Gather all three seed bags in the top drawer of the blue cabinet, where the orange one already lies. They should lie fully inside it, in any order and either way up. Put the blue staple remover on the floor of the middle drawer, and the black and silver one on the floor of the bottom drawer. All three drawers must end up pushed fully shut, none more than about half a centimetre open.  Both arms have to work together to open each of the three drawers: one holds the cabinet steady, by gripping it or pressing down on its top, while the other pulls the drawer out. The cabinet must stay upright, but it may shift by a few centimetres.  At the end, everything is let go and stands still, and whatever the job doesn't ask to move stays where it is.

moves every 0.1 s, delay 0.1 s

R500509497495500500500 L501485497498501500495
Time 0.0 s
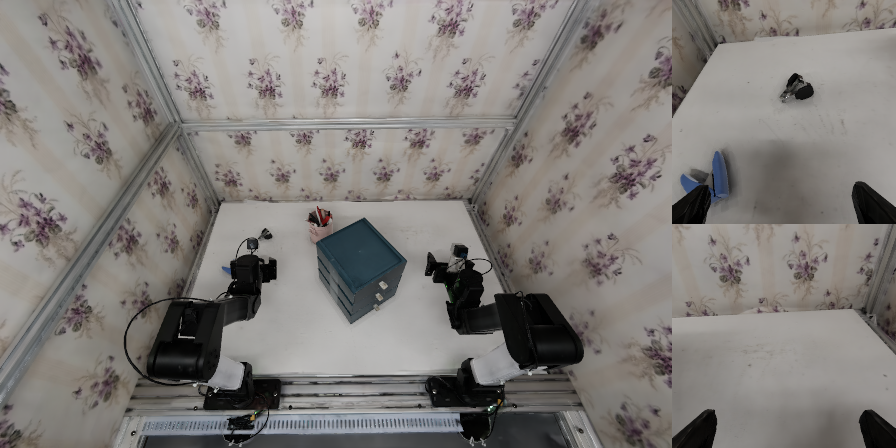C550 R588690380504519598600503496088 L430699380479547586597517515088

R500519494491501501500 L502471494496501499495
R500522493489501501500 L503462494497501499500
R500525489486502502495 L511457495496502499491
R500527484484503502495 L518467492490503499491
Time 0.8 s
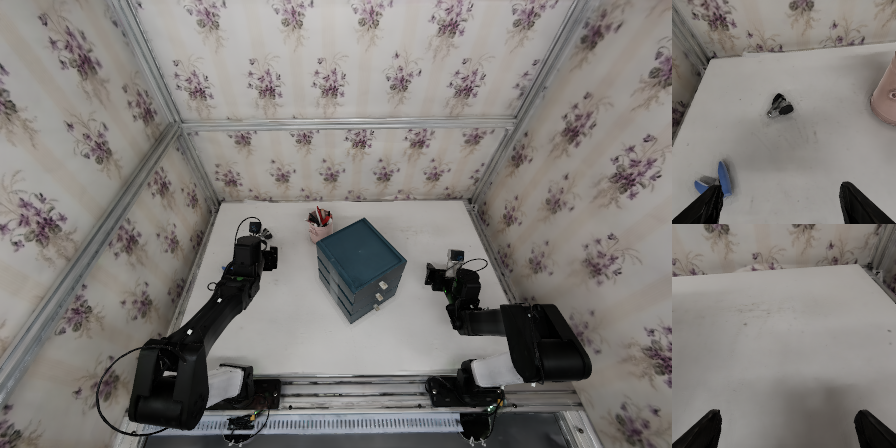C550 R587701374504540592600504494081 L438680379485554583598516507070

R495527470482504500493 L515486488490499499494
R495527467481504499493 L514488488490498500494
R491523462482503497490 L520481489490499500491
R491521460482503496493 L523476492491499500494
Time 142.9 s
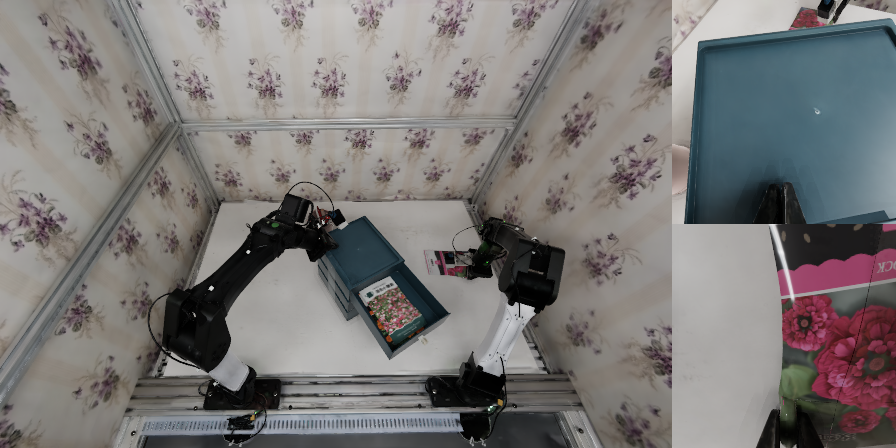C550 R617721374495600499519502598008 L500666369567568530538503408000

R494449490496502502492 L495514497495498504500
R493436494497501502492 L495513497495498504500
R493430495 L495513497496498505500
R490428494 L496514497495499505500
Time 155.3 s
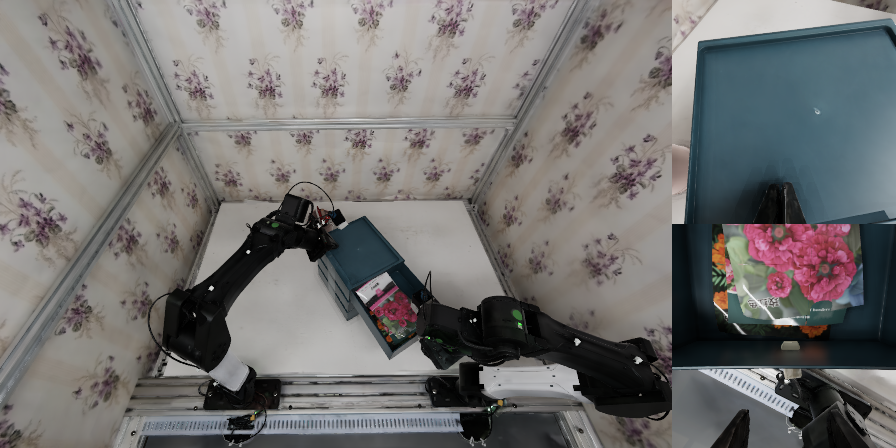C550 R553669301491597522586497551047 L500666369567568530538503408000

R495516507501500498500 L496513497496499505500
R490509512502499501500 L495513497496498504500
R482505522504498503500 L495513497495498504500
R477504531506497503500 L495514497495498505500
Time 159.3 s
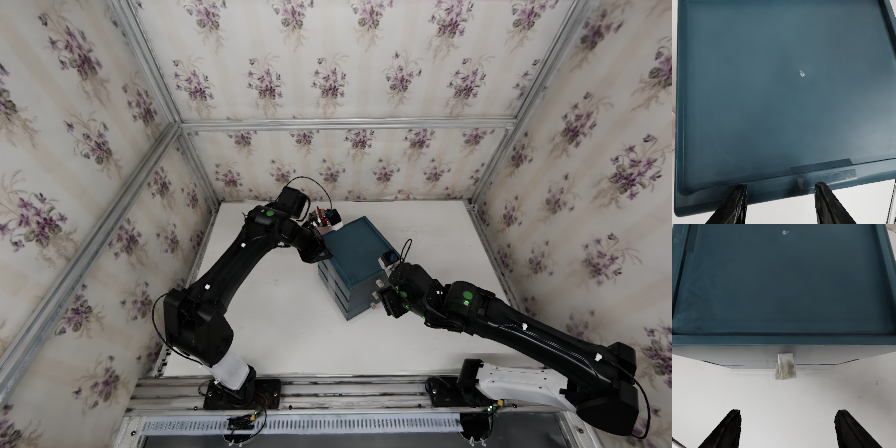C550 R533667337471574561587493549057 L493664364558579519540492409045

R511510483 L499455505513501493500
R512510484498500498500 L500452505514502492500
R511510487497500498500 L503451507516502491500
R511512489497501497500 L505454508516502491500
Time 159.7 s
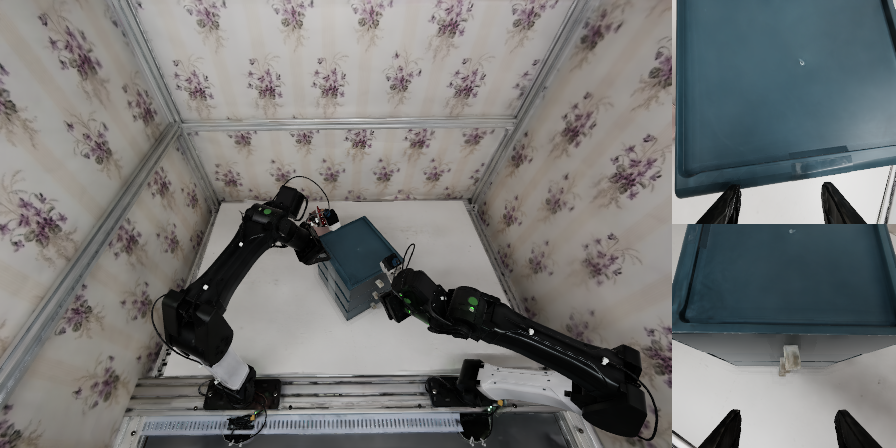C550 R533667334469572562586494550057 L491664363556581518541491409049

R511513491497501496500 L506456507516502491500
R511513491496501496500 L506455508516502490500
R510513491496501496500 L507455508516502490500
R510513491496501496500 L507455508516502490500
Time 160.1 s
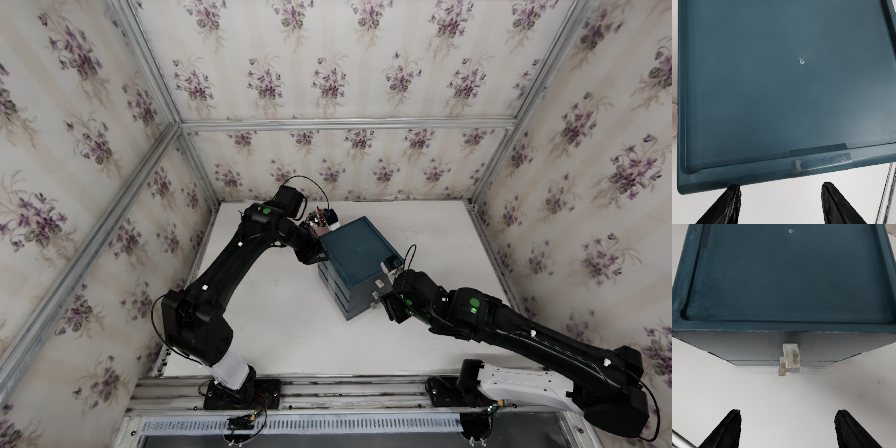C550 R533667334469572562587494550057 L491664362556581518541491409049

R509511492497500497500 L507458507515502491500
R506507494498500498500 L507466506512502492500
R503503497 L505482504507502495500
L504496504502501497500
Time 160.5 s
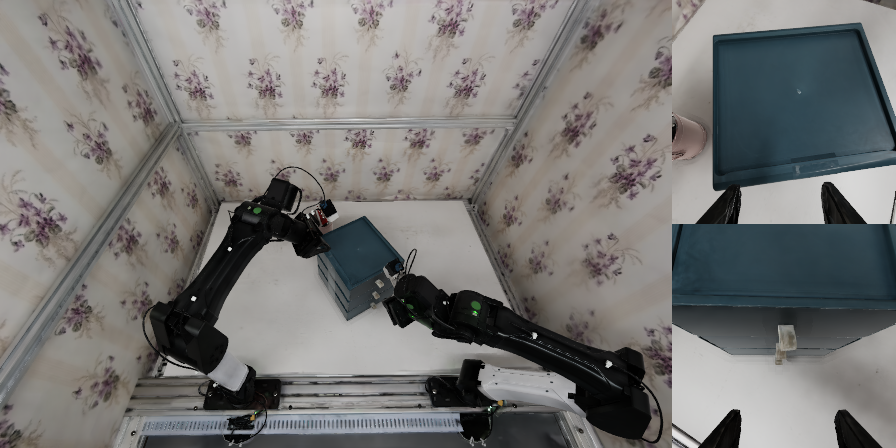C550 R536670332472575560587493550057 L492652364562574527540500408049

L502504503
L501506502
L500507501
L499507500
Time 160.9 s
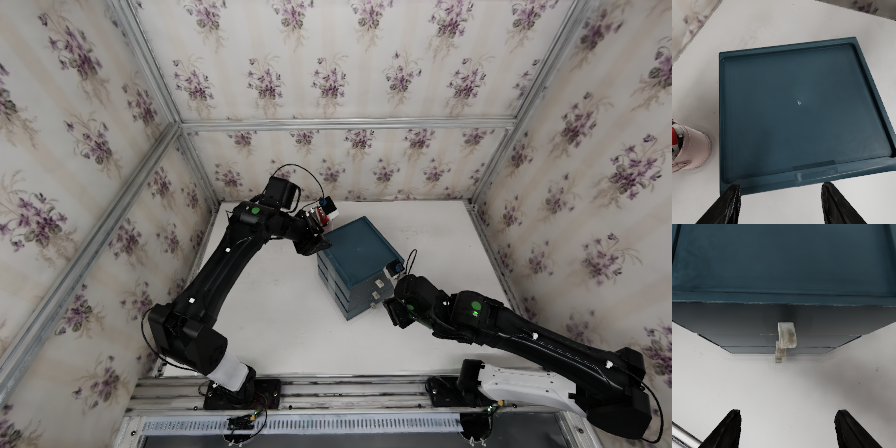C550 R536670332472575560587493549057 L493651364564571529539502408049

L499508500
L499508500
L500507500
L500504500
L500503500
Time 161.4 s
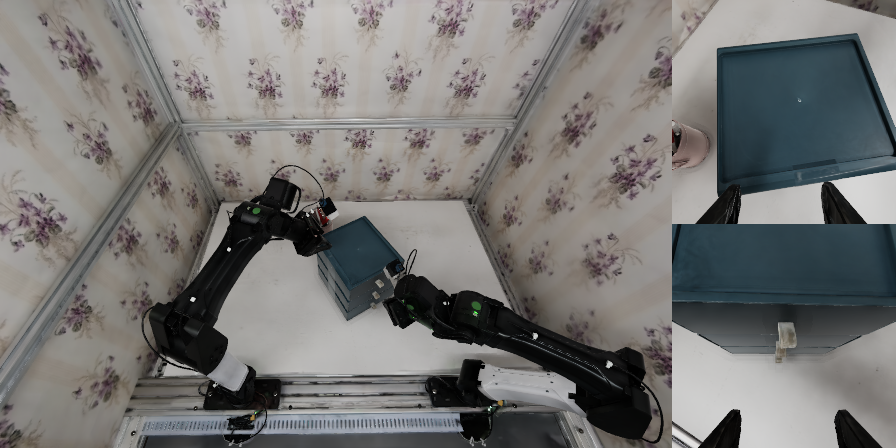C550 R536670332472575560587493549057 L493652364564572528539501408049

hold
hold
hold
hold
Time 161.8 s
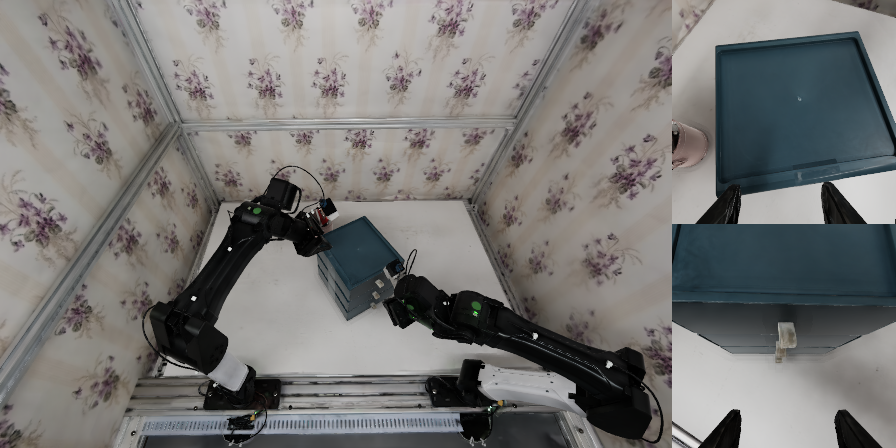C550 R536670332472575560587493549057 L493653364564572527539500408049

hold
hold
hold
hold
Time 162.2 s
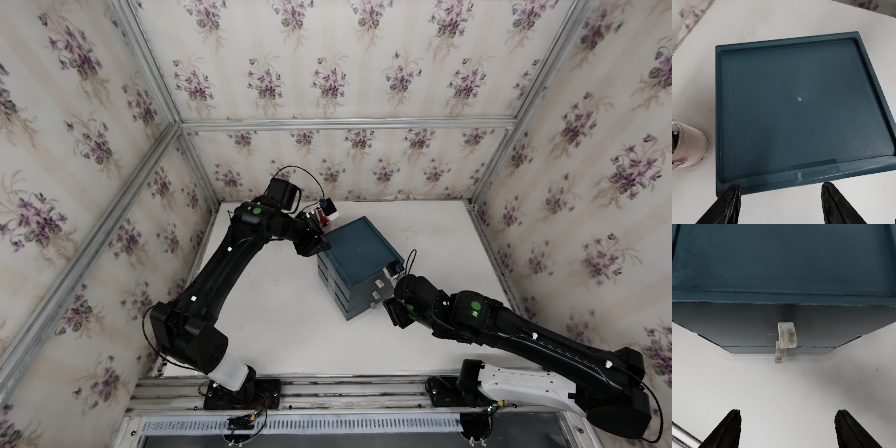C550 R536670332472575560587493549057 L493653364564572527539500408049

hold
hold
hold
hold
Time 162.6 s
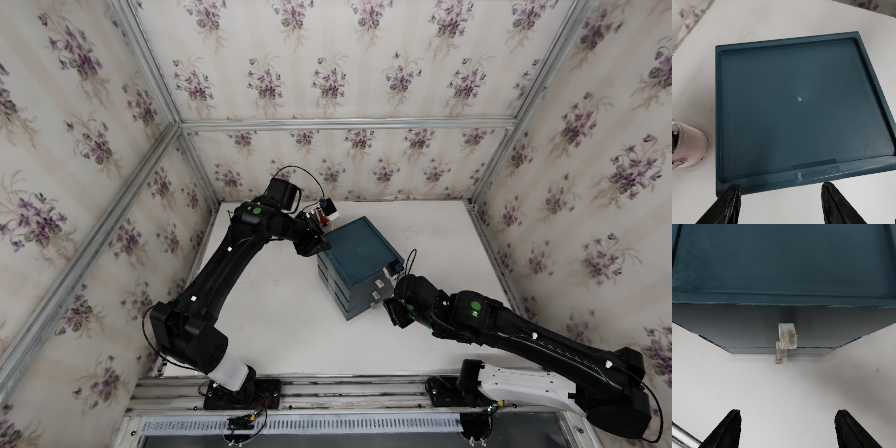C550 R536670332472575560587493549057 L493653364564572527539500408049

hold
hold
hold
hold
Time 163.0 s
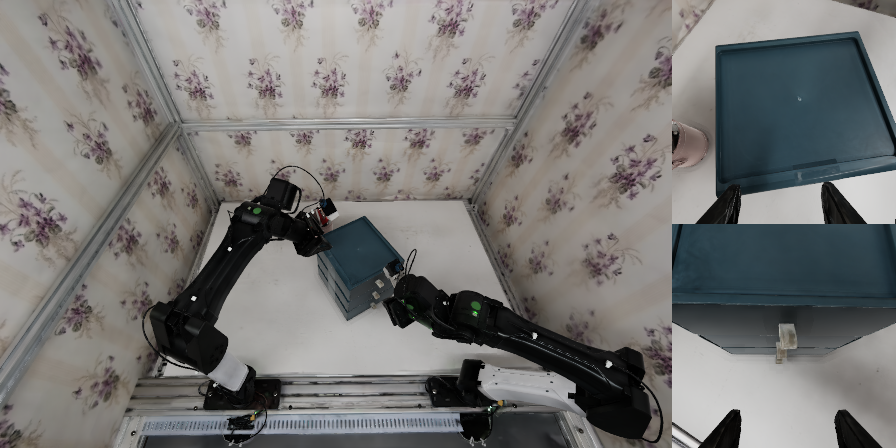C550 R536670332472575560587493549057 L493653364564572527539500408049

done
